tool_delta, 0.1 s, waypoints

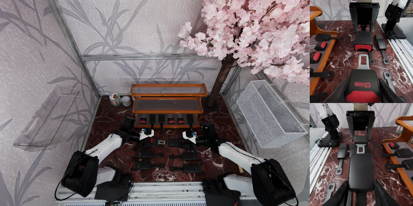R 141 764 316, -93 36 7, 8 0 100, 46. L -20 764 327, 90 43 -4, -4 -1 -100, 50. Camera 905, -1 77 63, 100 1 0

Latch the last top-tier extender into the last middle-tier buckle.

R503497500502502500454 L504504499499503502458
